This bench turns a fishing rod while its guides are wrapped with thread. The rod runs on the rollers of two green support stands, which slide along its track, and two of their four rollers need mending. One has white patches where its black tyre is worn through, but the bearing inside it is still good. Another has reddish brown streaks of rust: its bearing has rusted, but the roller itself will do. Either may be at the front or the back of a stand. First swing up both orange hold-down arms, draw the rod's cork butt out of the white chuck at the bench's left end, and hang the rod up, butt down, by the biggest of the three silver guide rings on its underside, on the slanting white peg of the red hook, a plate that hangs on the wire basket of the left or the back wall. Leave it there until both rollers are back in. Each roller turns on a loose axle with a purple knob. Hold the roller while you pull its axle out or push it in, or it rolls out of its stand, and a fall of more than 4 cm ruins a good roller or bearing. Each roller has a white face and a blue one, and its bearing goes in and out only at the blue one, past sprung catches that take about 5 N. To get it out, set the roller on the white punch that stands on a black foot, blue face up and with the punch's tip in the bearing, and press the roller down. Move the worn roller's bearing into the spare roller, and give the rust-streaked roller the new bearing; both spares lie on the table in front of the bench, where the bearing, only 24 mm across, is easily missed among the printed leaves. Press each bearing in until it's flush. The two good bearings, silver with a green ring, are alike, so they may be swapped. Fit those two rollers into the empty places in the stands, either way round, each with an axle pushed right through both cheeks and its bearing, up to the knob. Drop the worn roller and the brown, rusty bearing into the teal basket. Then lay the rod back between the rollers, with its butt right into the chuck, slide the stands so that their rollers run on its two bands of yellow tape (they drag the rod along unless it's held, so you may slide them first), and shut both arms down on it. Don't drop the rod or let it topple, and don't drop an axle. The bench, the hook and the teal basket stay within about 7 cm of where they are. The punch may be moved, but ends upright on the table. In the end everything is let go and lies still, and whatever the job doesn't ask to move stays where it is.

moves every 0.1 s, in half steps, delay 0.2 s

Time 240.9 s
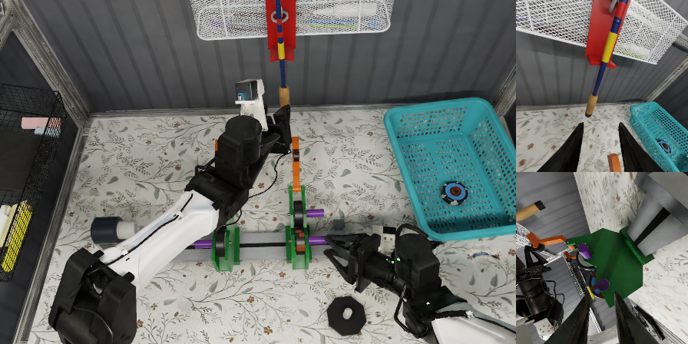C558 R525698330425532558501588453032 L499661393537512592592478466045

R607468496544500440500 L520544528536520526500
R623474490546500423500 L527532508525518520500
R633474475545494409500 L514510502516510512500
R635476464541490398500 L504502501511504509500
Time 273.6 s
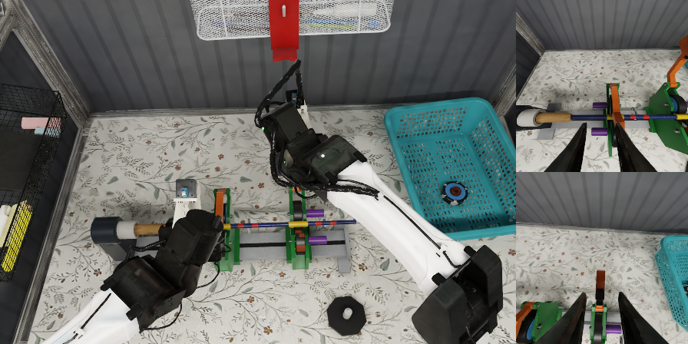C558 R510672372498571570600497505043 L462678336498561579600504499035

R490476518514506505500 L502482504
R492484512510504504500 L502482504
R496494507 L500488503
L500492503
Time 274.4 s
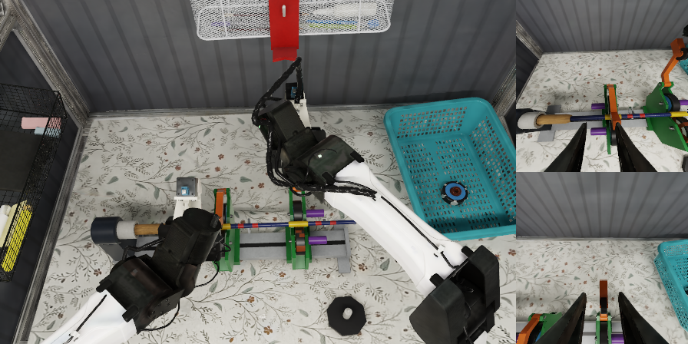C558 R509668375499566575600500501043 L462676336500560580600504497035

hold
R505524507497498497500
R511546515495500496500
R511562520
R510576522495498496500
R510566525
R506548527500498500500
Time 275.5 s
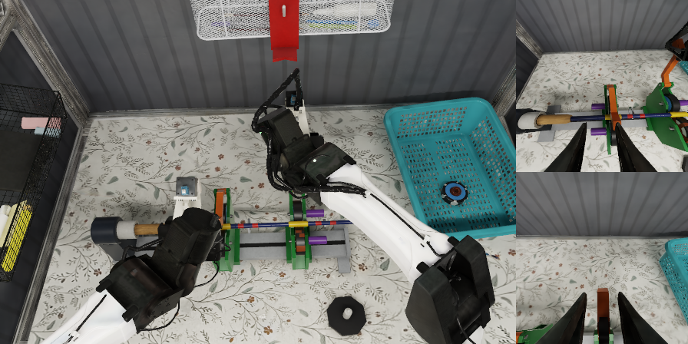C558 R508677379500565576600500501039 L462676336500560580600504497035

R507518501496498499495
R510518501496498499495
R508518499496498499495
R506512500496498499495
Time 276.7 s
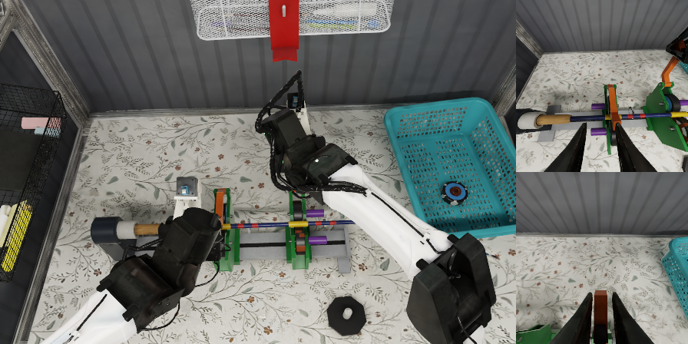C558 R509680379499567575600499502023 L462676336500560580600504497035

R500496500500500500495
R500496500500500500495
R500496500500500500495
R500496500500500500495
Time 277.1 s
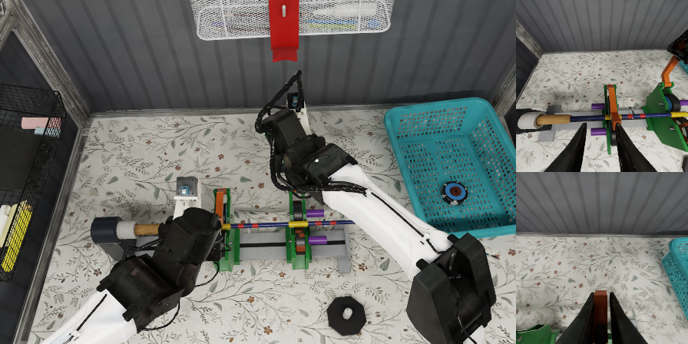C558 R509680379499567575600499502018 L462676336500560580600504497035

R501498498501502498495
R503498500501502498495
R503498500501502498495
R504498501501502498495
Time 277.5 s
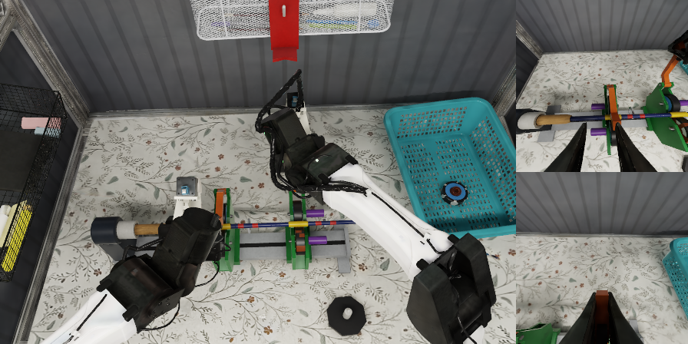C558 R509680379498567574600500503014 L462676336500560580600504497035

R500486473504500498508
R497474449
R500466421507500498500
R500460397507498498500
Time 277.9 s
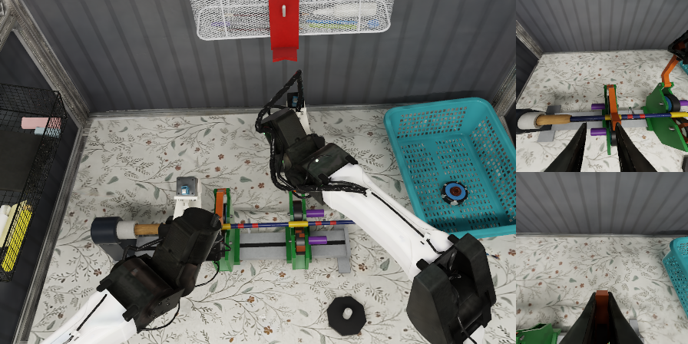C558 R509679378499565576600500501014 L462676336500560580600504497035

R500472381507498498500
R498488381507498498500
R495510387506498500500
R494524391506498500500
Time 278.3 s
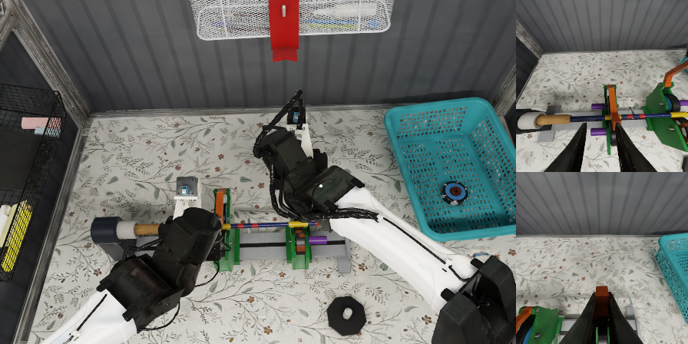C558 R509674362500560580600499500014 L462676336500560580600504497035

R494542397506496500500
R495556403507496501500
R496568414506494500500
R495576424506494500500
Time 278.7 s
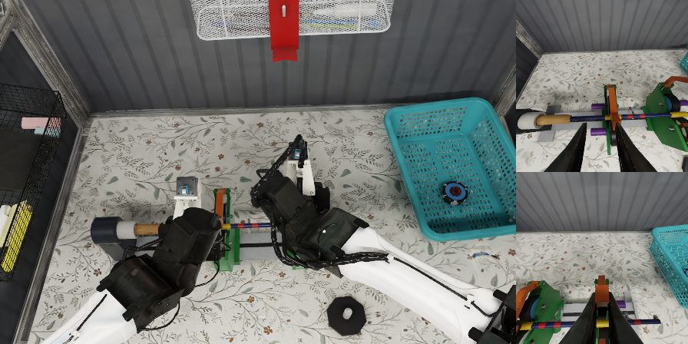C558 R509678350501556583600499500014 L462676336500560580600504497035

R495576442
R494576455
R495568466498494499500
R496568468496494499500
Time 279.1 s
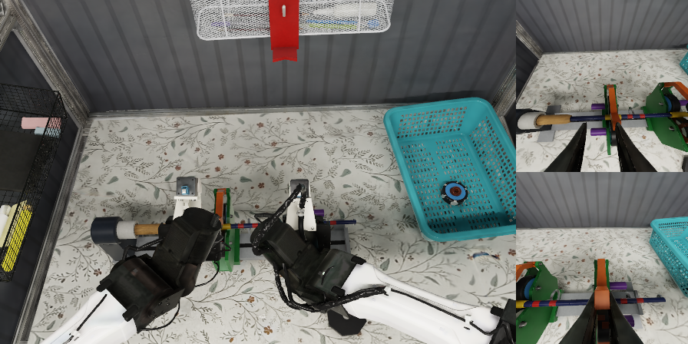C558 R509687342502551586600499499014 L462676336500560580600504497035

R494556473493492499500
R493540481493492499500
R493536481491492498500
R495536482491492498500
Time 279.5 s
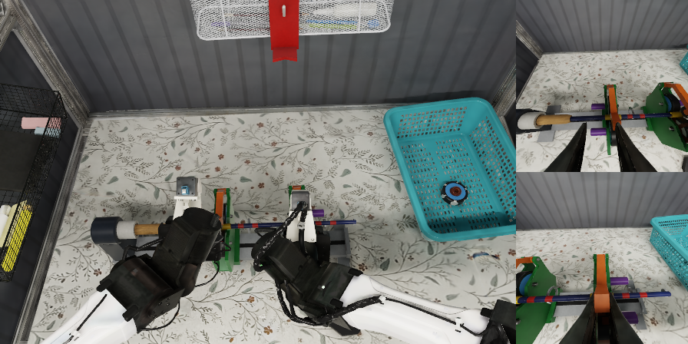C558 R509689340501548588600500499014 L462676336500560580600504497035

R495536482491492498522
R495534482491492498522
R493532483491492498513
R495528485493494499500
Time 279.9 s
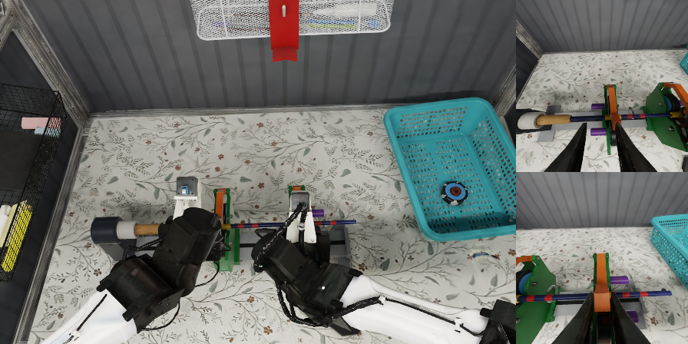C558 R509690340501549587600500499035 L462676336500560580600504497035

R496524489493496499500
R497514495
R497474497500500503500
R497440497
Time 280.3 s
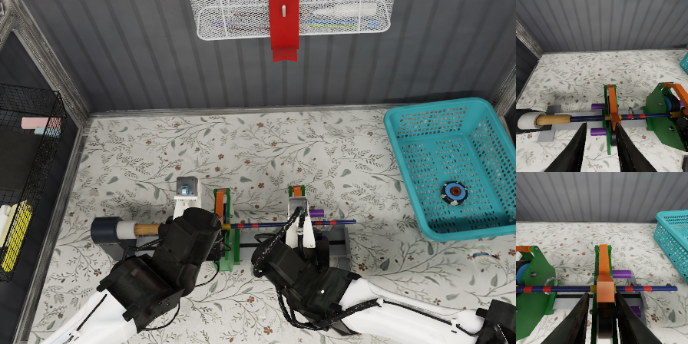C558 R509694338499552585600498502035 L462676336500560580600504497035

R497406495
R497376495505502507500
R505372486506502508500
R511384475503502505500
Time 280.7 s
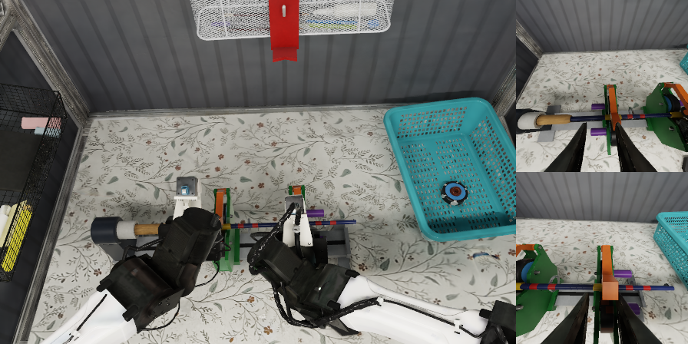C558 R507684337498553585600498503035 L462676336500560580600504497035

R513416466
R519442463500504497500
R522464474501506496500
R520468489504508498500
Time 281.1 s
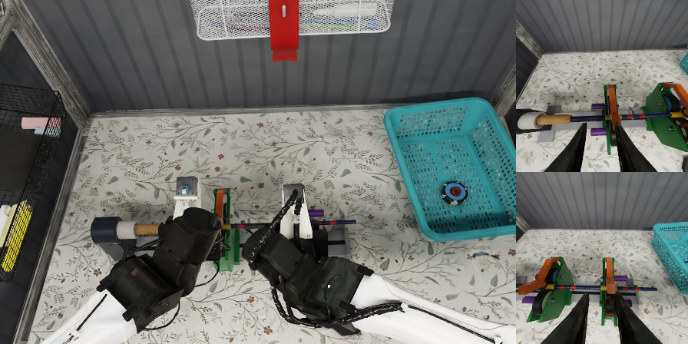C558 R506675333495553584600500506035 L462676336500560580600504497035

R518464500506508502500
R516460503509508505500
R513458506509508505500
R512458505510508506500
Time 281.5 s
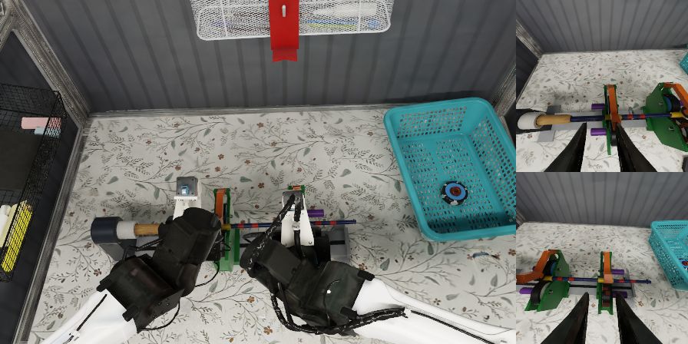C558 R507676331498555583600496505035 L462676336500560580600504497035

R509462505508506507500
R509474502506504505500
R504488501
hold
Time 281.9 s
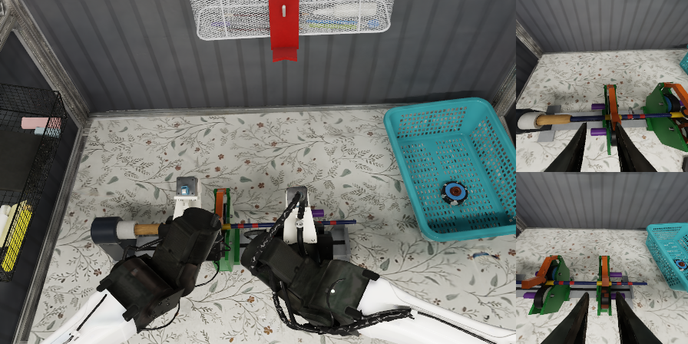C558 R508671331498552585600499503035 L462676336500560580600504497035

R499506502
R499506502
R499506502
R499506502
R499506502
R499506502
R497506500
R497504500
R497504500
R506532502497500497510
R513560503493502496510
R512572508493500496507
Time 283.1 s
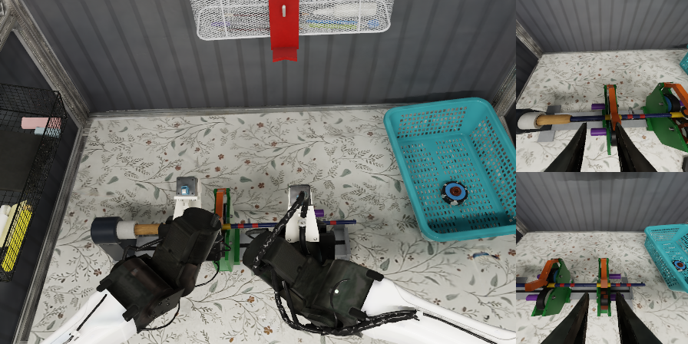C558 R508670331498551586600500502040 L462676336500560580600504497035

R509566514491500498500
R500546521
R496534526
R495530527
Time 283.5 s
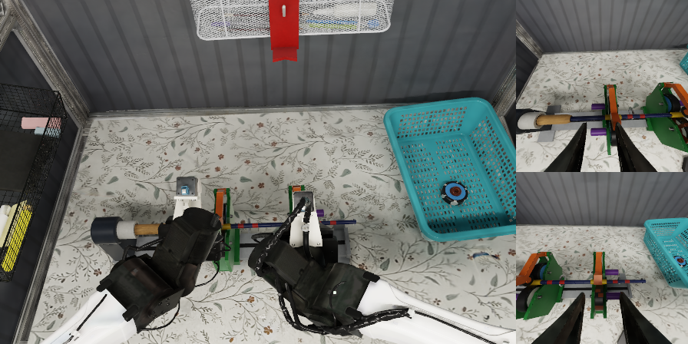C558 R511680333501554584600497500046 L462676336500560580600504497035

R495530527
R495530527
R495530527
R492524527499496502500
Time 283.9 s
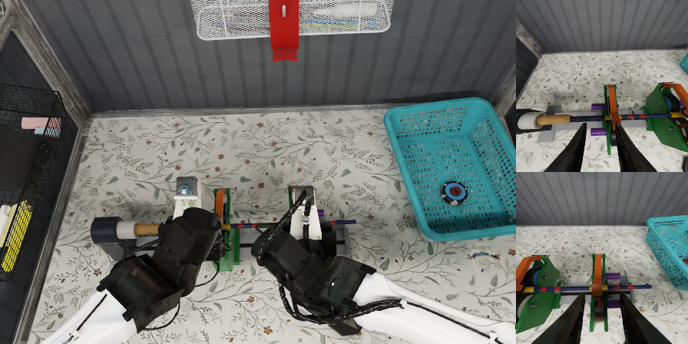C558 R511682337501554584600498500046 L462676336500560580600504497035

R490518526
R491514516499496502495
R492512509500496500495
R493508505499496502495
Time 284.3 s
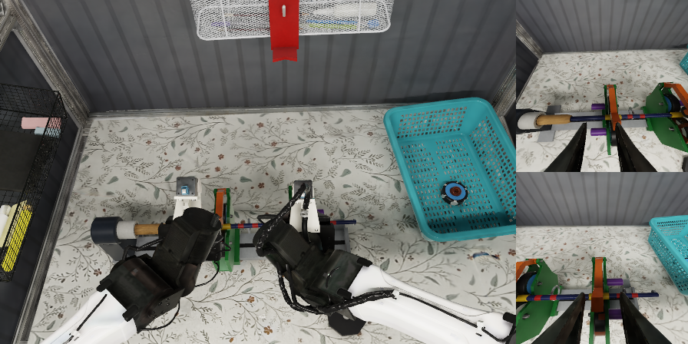C558 R511684341501554584600499500045 L462676336500560580600504497035

R495508503499496502495
R496510502497496500495
R499512502498496499495
R500512500498498499495
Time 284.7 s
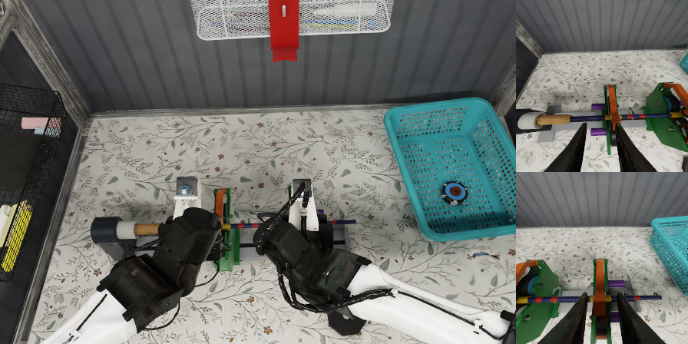C558 R510684341499554584600500501037 L462676336500560580600504497035

R500510500498498499495
R500506500498500499495
R500502500500500500495
hold
